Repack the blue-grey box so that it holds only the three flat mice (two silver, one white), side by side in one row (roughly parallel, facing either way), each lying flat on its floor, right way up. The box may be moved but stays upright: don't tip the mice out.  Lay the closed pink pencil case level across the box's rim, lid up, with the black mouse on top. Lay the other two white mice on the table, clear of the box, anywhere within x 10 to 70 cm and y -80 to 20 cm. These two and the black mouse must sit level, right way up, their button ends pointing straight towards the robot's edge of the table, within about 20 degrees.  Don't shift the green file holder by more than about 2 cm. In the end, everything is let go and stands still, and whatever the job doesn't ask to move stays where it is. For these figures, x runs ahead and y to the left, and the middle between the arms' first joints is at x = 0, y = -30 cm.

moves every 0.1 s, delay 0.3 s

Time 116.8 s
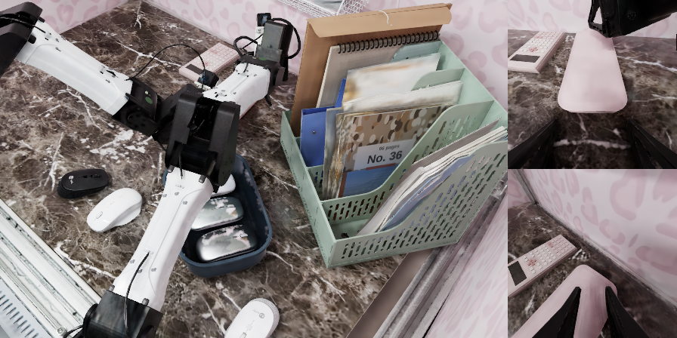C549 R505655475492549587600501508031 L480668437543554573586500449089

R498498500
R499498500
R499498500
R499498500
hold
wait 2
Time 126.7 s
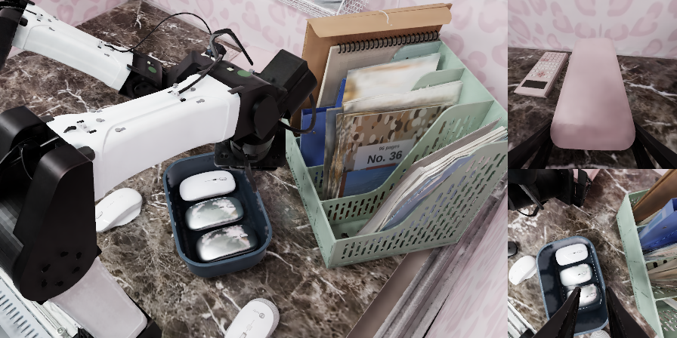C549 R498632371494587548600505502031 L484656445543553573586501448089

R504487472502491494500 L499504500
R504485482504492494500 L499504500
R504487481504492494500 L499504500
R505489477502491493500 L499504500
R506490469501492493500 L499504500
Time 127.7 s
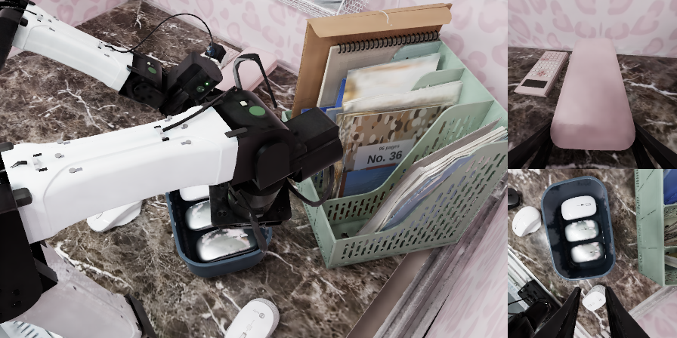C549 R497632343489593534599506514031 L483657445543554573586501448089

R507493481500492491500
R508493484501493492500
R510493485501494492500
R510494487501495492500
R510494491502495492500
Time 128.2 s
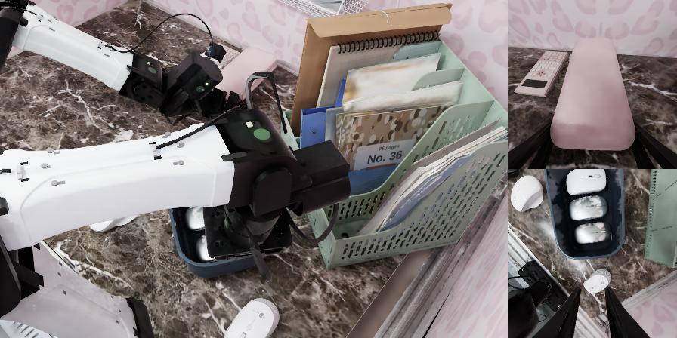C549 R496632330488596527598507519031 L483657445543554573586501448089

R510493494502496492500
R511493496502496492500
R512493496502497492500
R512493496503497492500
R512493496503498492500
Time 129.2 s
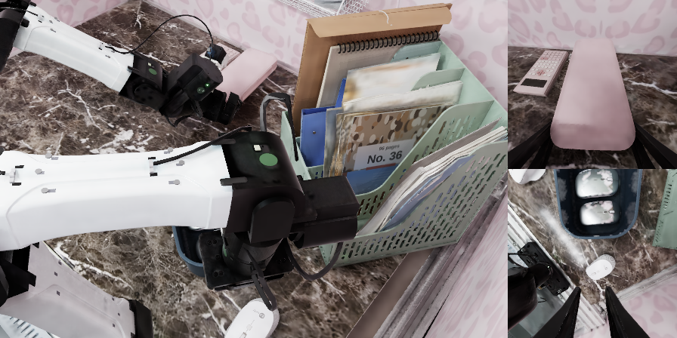C549 R496633320487597521596507525031 L483658445543554573586502448089

R512492505504500492500
R512493505504500493500
R511494505504500494500
R509495505503500496500
R507496505503500497500
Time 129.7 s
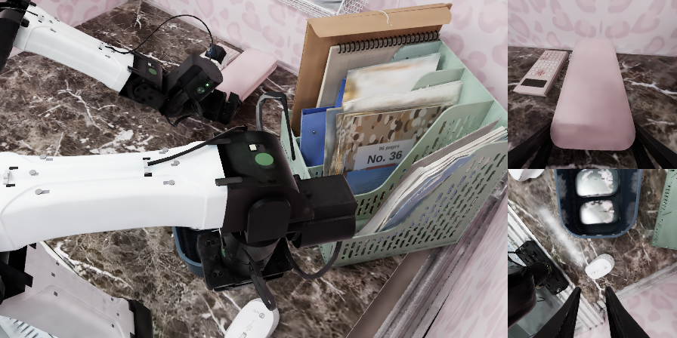C549 R496633320490597521596504526031 L483657445543554573586502448089

R504497503
R501499502
hold
hold
hold
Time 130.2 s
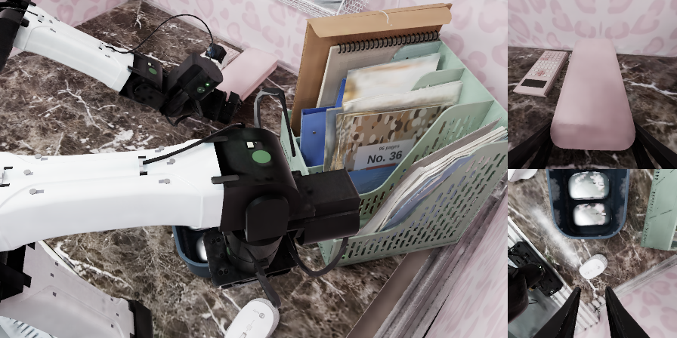C549 R499631321494597524596499526031 L484657445543554573586501448089

L498485494500501500490
L496470487500503500490
L491456477500505500490
L488440468500507500490
L483441461501508499490
L479454459500510500490
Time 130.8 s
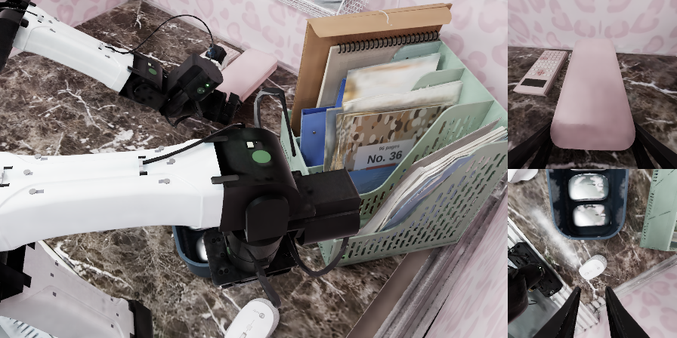C549 R499631321494597524596499526031 L483657444543554572585502448089

L475475463500509503490
L473491464500509505490
L474496463501510504490
L473495462501510503490
L477488459500511500490
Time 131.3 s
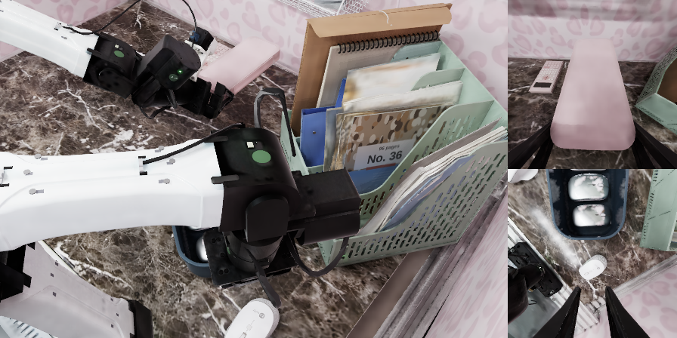C549 R499631321494597524596499526031 L480639428552552567579499439089

L480483459500511498490
L480483461500511497490
L481486460500511498490
L481489459500511499490
L483490460500511499490
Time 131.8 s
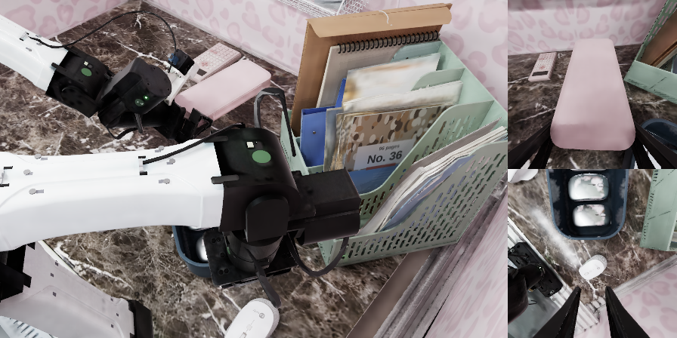C549 R499631321494597524596499526031 L471640412558554561571503430089

L484491459500511499490
L486492459500511499490
L487492460500511499490
L489493459500512500490
L492493459500512500490
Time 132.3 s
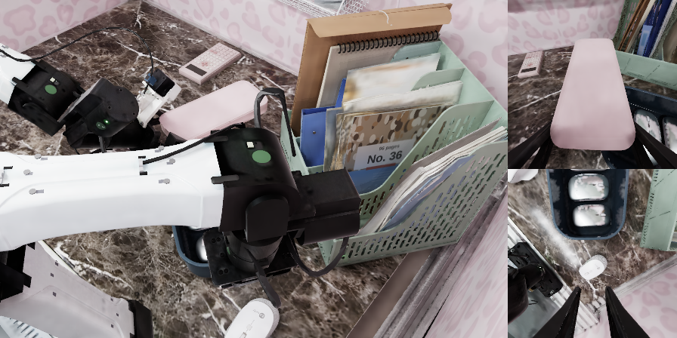C549 R499631321494597524596499526031 L466639395567554552560502420089

L494493459500513500490
L496494458500513499490
L498494456500513499490
L500495456500513499490
L502506463500512500490
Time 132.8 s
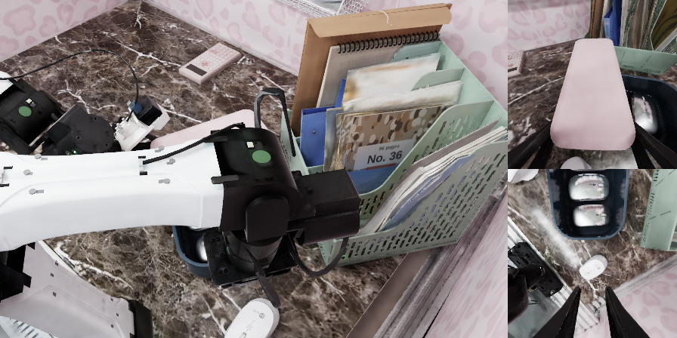C549 R499631321494597524596500526031 L464639377574554541548502412089

L503516471500510500490
L502522481501507502490
L500524489501505502490
L499522495501503502490
L498521499
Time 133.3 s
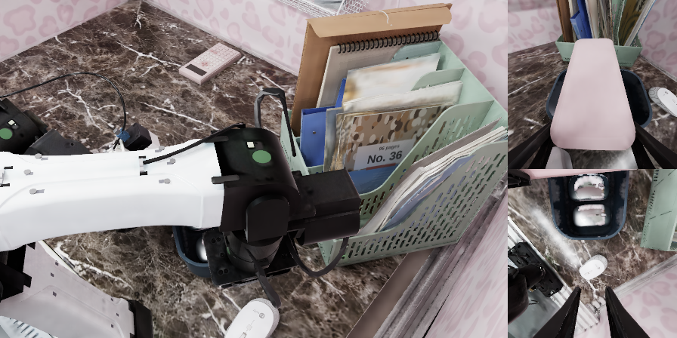C549 R499631321494597524596500526031 L464640361580553529534500406089

L496521500
L495518500501502502490
L495517500501502502490
L496516501501502502490
L496518501501502502490
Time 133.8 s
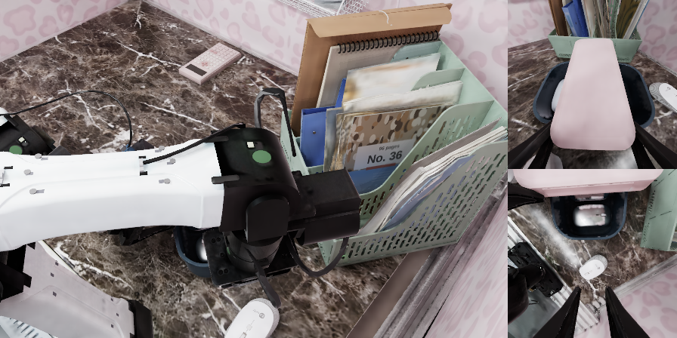C549 R499631321494597524596500526031 L465645360580552529534500406089

L495520501502502503490
L495519500502502503490
L495516501502502503490
L495512501501502503490
L495510501501502503490
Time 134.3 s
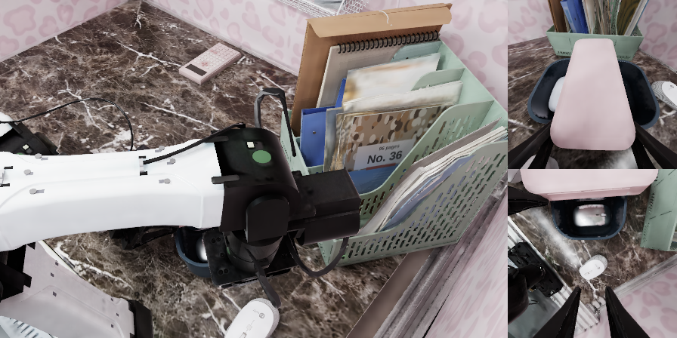C549 R499631321494597524596500526031 L466648360580552529534500406089

L494510501502502503490
L494510501502502503490
L495509501502502502490
L497505501
L498504500
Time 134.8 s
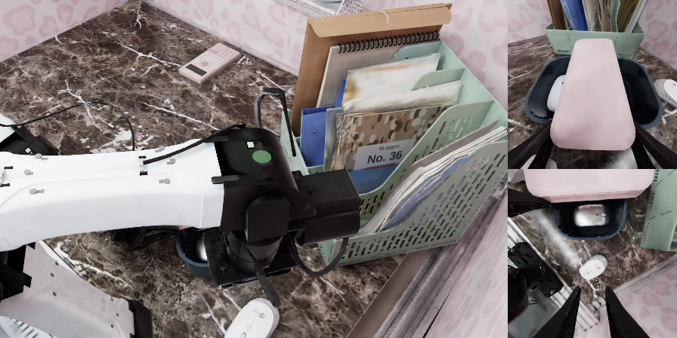C549 R499631321494597524596500526031 L465650360580552528533500406089

L498503500
L498503500
L498503500
L498503500
L498503500
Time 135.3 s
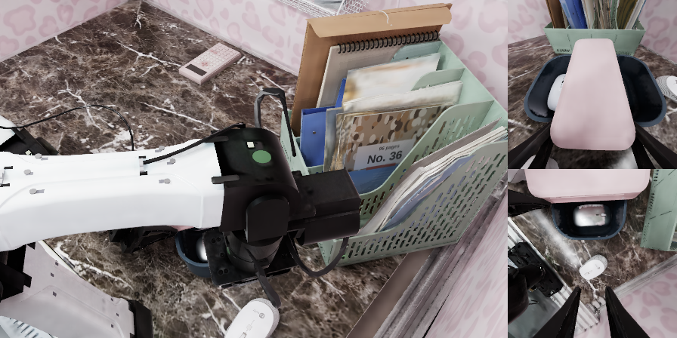C549 R499631321494597524596500526031 L465651360581552528532501405089

L498503500
L498503500
L498503500
L498503501
L498503500
L498503500
L498503500
L498503501
L498503501
L498502501
L498502501
L498502501
R500500500500500500540 L498502501500500502514
R500500500500500500540 L498503501
R500500500500500500533 L498503501
R500500500500500500512 L498502500
R500500500500500500506 L497505500
L495508499
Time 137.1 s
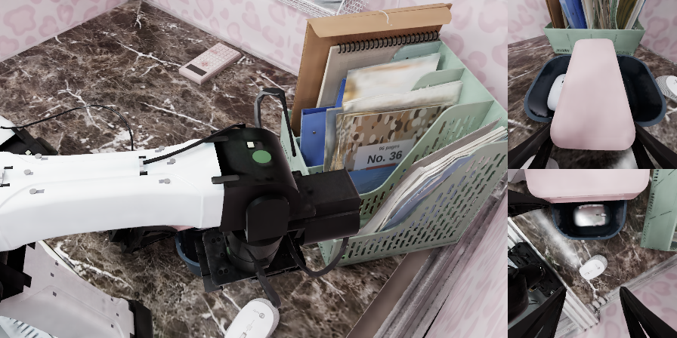C549 R499631321494597524596500526076 L465651360581552528532501405089

L492507498
L495497495499499496500
L490485492498498493500
L485474492498498491500
R499500500 L482459500497497490500
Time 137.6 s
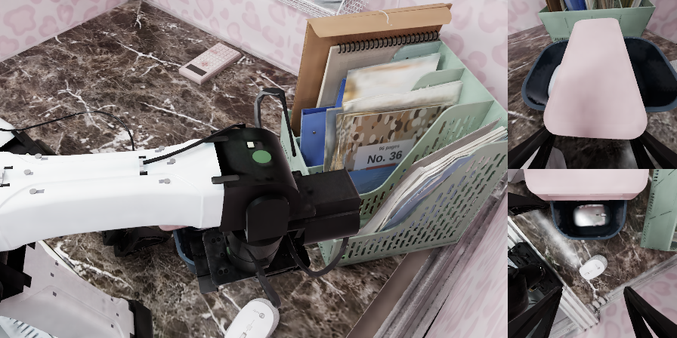C549 R499631321494597524596500526081 L459657360576559528530506405089

L483445509497496488500
L490444513497495487500
R493501505500496500500 L489451520498494489500
R487503511500493500500 L486460525499494491500
R485504512500492500500 L487468525500495492500
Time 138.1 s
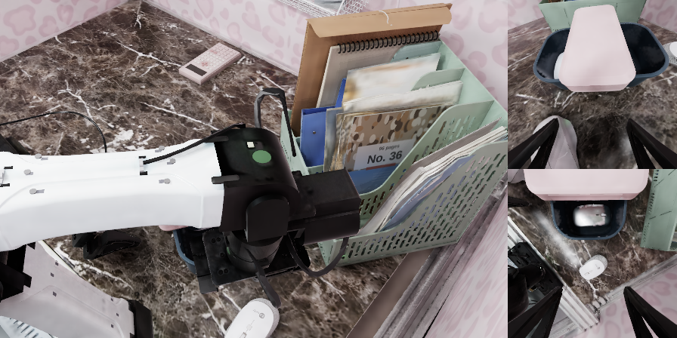C549 R499631321494597524596500526081 L449654359576560525527506404089

R476506516500489500500 L488470531499494492500
R471509520499486500500 L489472534499494491500
R472509520499486500500 L491475532499494492500
R473509521499486500500 L491475531498495492500
R473509522500486500500 L491476531498496492500
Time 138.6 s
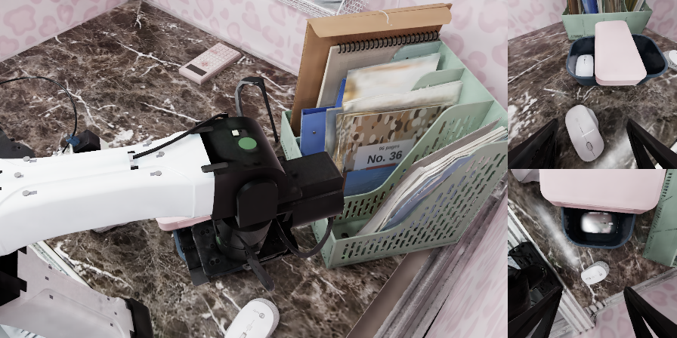C549 R493632326491597523593500538081 L439646368576560527530505405089

R475509521500487499500 L491478529499497493500
R474509522500487499500 L491478530499497493500
R474509523500487499500 L490478530499498493500
R476509522500488499500 L492479528500498493500
R476509523500488499500 L490479529500498493500
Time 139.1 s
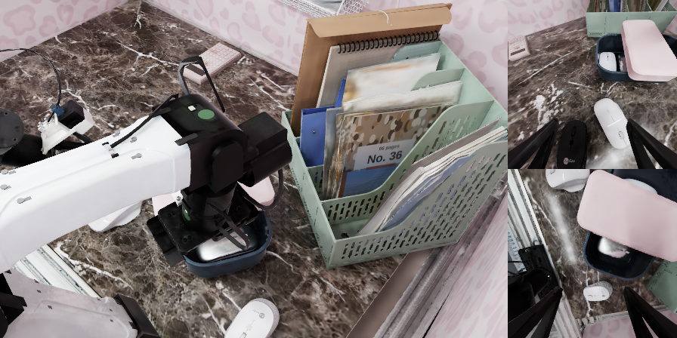C549 R481634336485597519580501560081 L430644382574560530535504406089

R475510524500487499500 L490479530500498493500
R477510523500488499500 L491480528500498494500
R476509524500488499500 L491479529501498494500
R475508526500487499500 L490480530501499494500
R477506525501488499500 L490482529501499494500
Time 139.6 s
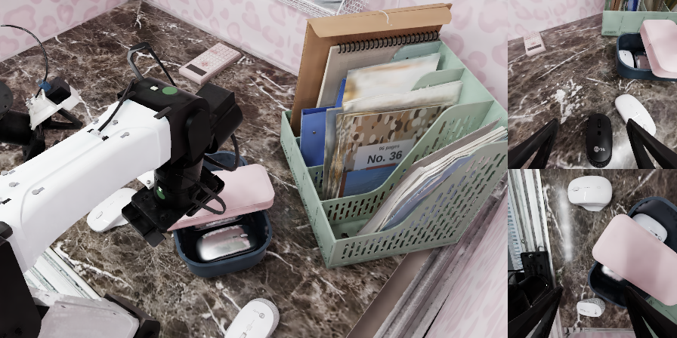C549 R469636345481597515563500577081 L421643395572561532539503408089

R477502528502487499500 L489481530501499494500
R476500531504486498500 L489480530502500495500
R478500529503487499500 L491482528502500495500
R475504529503485499500 L489482528503501495500
R474508530503485499500 L488482529503502496500
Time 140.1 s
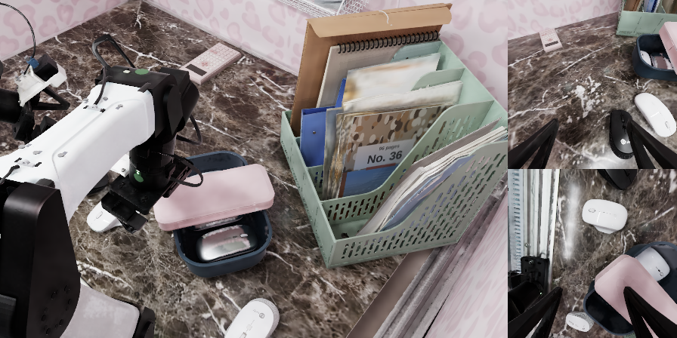C549 R458639353479597508545503589081 L412641407571562534543501410089

R475508529503485499500 L490482528503502495500
R473509531503484499500 L490480528504502495500
R473509532504483499500 L489482528504503496500
R475509530504484499500 L491481527504503496500
R473509529504482499500 L490480529505503495500
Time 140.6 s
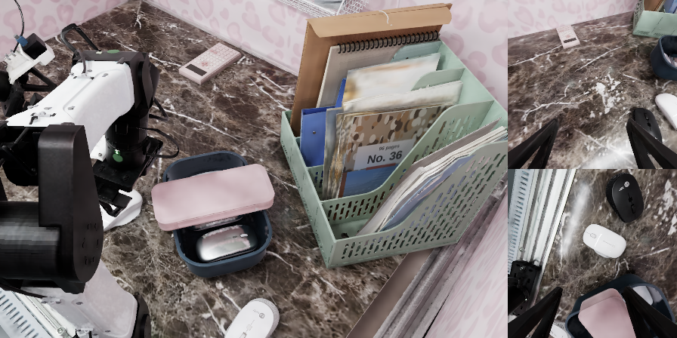C549 R446642362478598502525503597081 L403640420568563536547499412089

R472507531504481499500 L490478530505505495500
R474506529504482500500 L493476529506504494500
R472506528503482500500 L493473530508505494500
R474506525503482500500 L496470531509506494500
R474506524502482500500 L496467533510506494500
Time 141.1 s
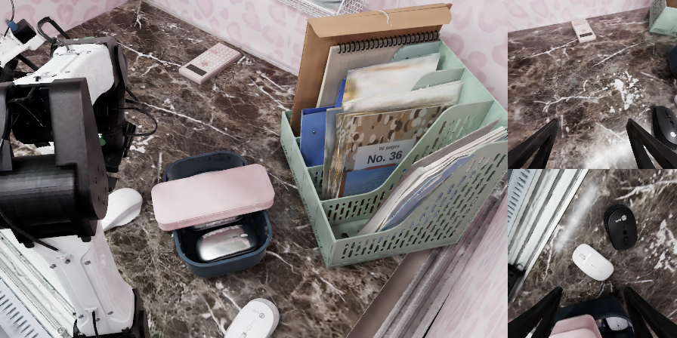C549 R435645373479598498503502600081 L393641432564566538553497415089

R483505514501487499500 L503467526511506493500
R487505511500489499500 L505468522512507494500
R489504508500490499500 L504469522512506494500
R487505509500490499500 L501468526512503494500
R488505507500491499500 L502468526513503495500
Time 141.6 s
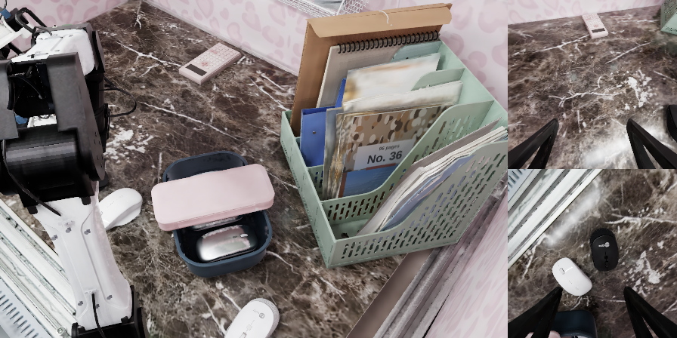C549 R425647383479598497484499599081 L386641440564568535553494415089

R491505505499492499500 L503470523512503495500
R493504505499493499500 L504470522513503496500
R493504505499493499500 L503471523513502496500
R493505504499494499500 L503471523513502496500
R492505503499494499500 L502472524512502496500
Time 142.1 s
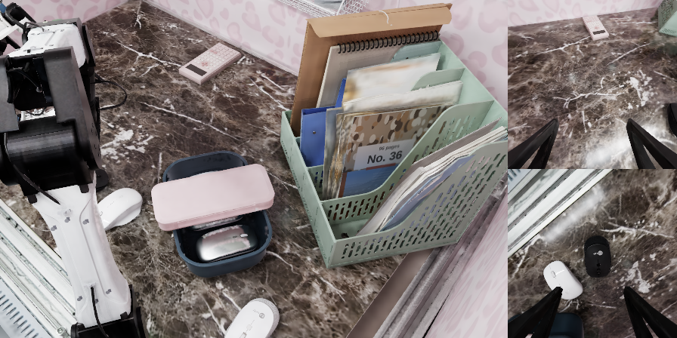C549 R420648386480598496474499597081 L384640444565568534552493415089

R495505501499495499500 L503471522513502496500
R497504500499496500500 L505472519513502496500
R499504499499497500500 L506473516513502496500
R499504499 L506473516512501496500
R499504500 L506473517512501496500
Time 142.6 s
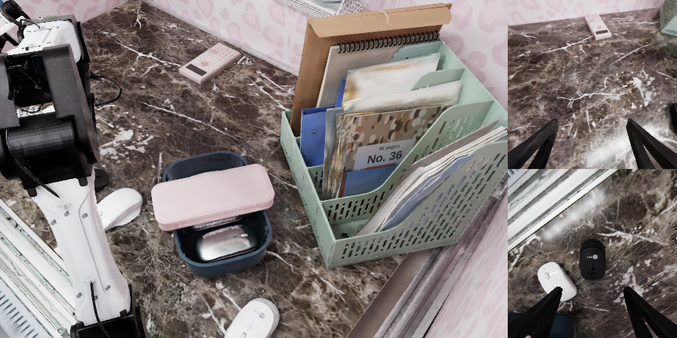C549 R418648388480598495469499595081 L382640446565568534552493415089

R499504500 L505473517512501496500
R499503500 L505476516512501497500
L504483512509501497500
L503490508506500498500
L501494505504500499500
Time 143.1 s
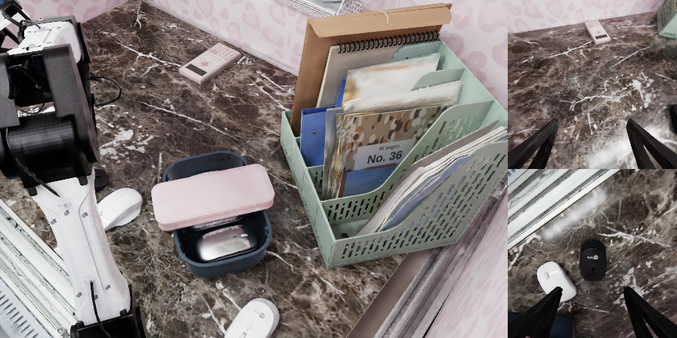C549 R418649388481598494468499595081 L383636448567566536550495414089

L500496503
L500498501
hold
hold
hold
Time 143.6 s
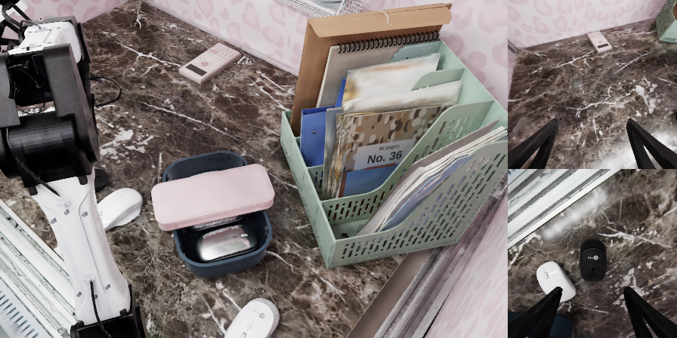C549 R418649388481598494467500594081 L384633450568561539550500413089

hold
R496514499500500500495
R494526498500499500495
R494529498
R495530499
R496525502
R496523502
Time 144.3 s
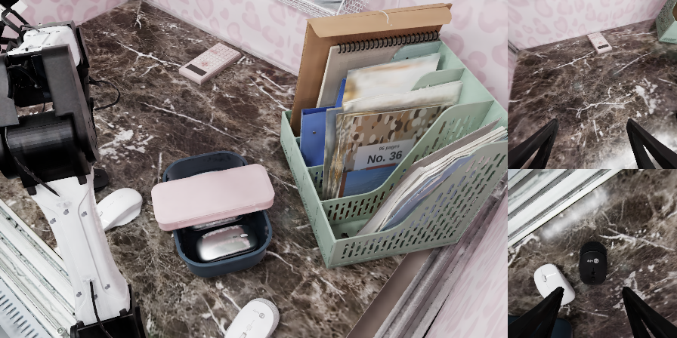C549 R417652388481598493466500594077 L384633451568561540550501413089

R496521501
R497516501
R498513501
R498512501
R499513500
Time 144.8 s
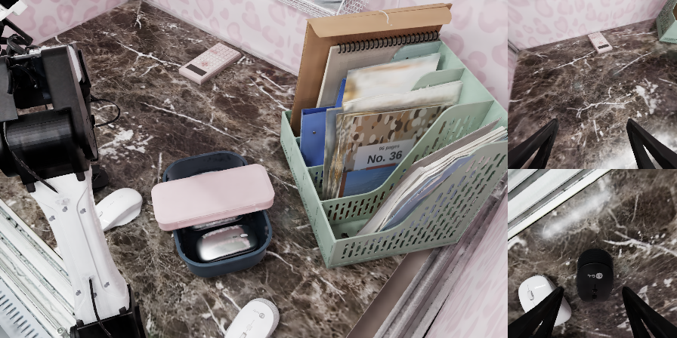C549 R415661387481598492464500593077 L384633451568561540550501413089

R499515498
R499515498
R499513498
R499510499
R500508498
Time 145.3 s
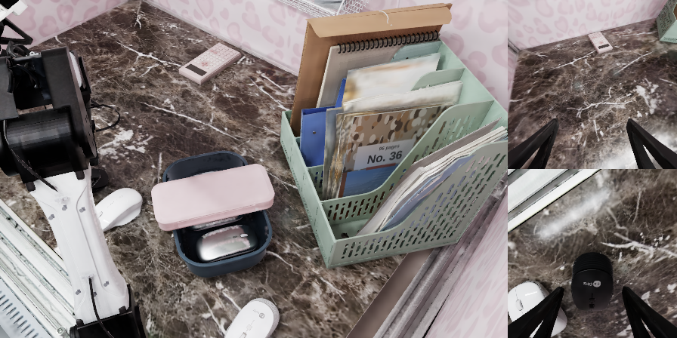C549 R414664388481598493464499593077 L384633451568561540550501413089

R501506498
R501506497
R501505497
R501505497
R501504498
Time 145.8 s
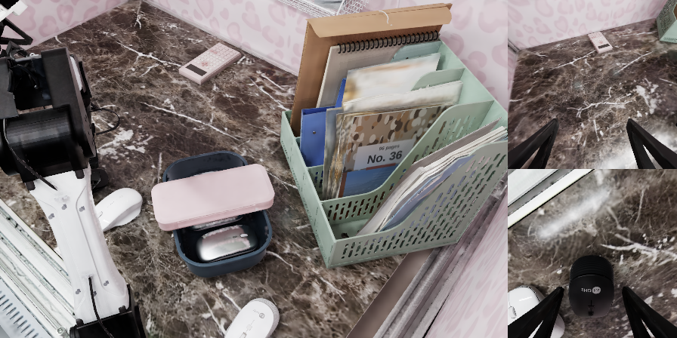C549 R414665388481598494464499593077 L384633451568561540550501413089

hold
hold
hold
R500500500500500500470
R500500500500499500470
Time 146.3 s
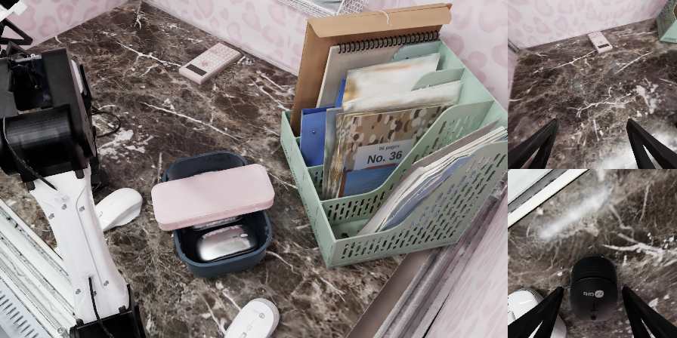C549 R414667387481598493466500594077 L384633451568562540550501413089

R500500499500499500484
R500500499500499500489
R500500499500499500489
R500500499500499500489
hold
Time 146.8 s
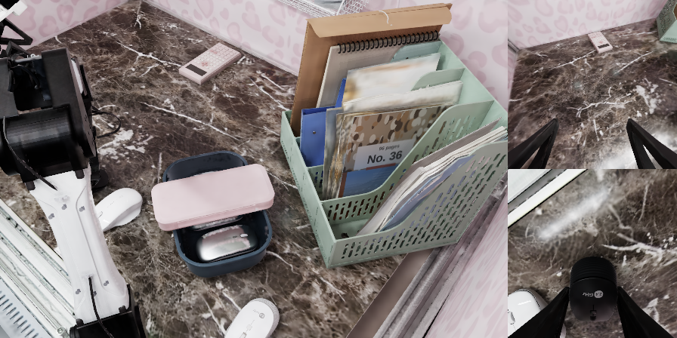C549 R414667387481598494466499594058 L384633451568562540550501413089

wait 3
R501483499
R501466499
R506455497499505500490
R510447500502511500490
R517453497502518501490
R521462496502525501490
R526473497501529500490
R527481494500531500490
R525483496501531500490
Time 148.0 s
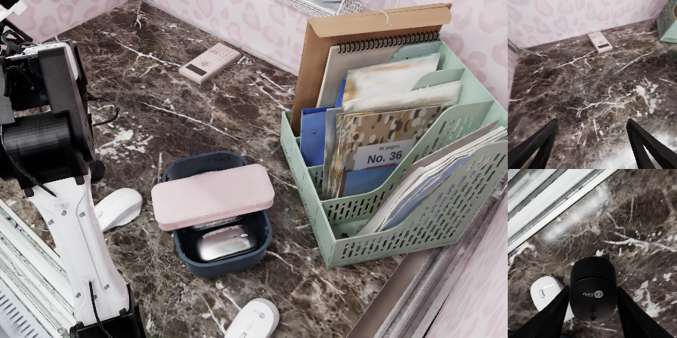C549 R416656385481598494473501596058 L384633451568562540550501413089

R525481498502532500490
R525479502504532500490
R526479503505532500490
R527479502505532500490
R527478502505532500490
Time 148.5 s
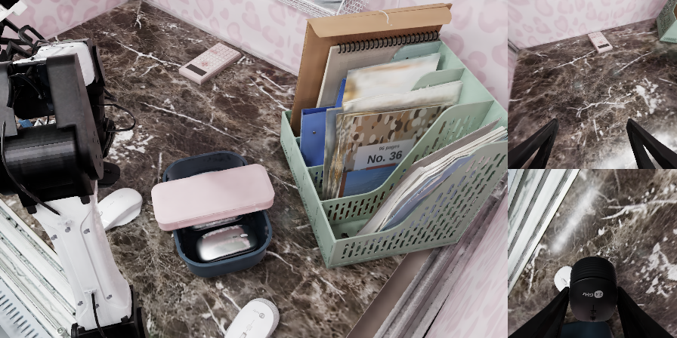C549 R426651381480598498510504599058 L384633451568562540550501413089

R527475502505532500490
R527472502504532499490
R527471501504532499490
R527472499503532499490
R528475497503533499490
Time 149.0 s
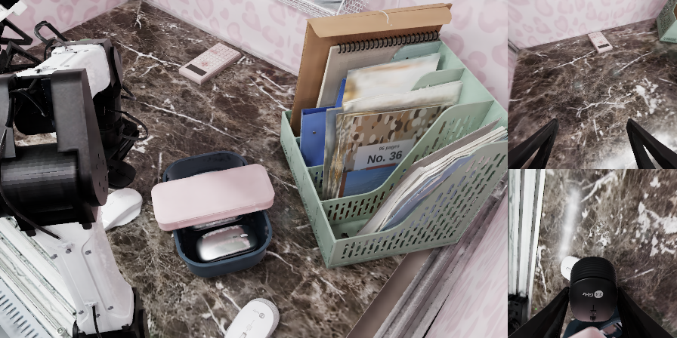C549 R436646379481598506545503589058 L384633451568562540550501413089

R529477496503533499490
R529482495502533499490
R529486496502532499490
R529489496502532499490
R529490496503532499490
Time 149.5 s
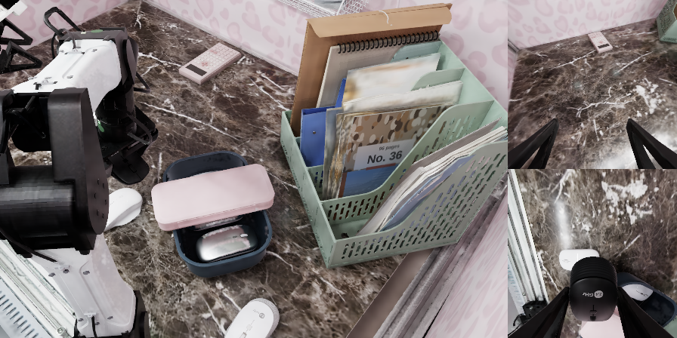C549 R444640377485598512571502570058 L384633451568562540550501413089

R529490497504532499490
R529489498504532498490
R529488499505532498490
R530488499505532498490
R530487498505533498490
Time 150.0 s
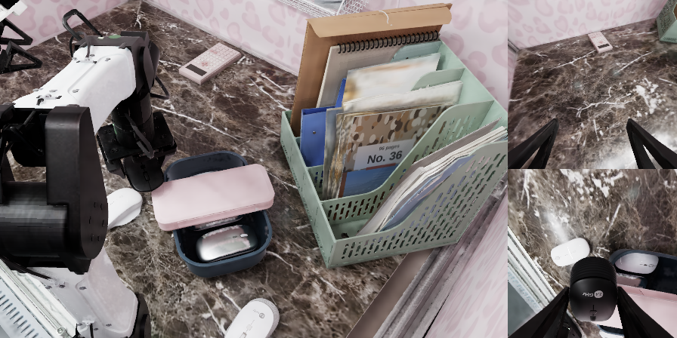C549 R453640373490598514591504540058 L384633451568562540550501413089

R531486498505533498490
R530485498505533497490
R530484497504532497490
R530484496504532497490
R531482496504532497490
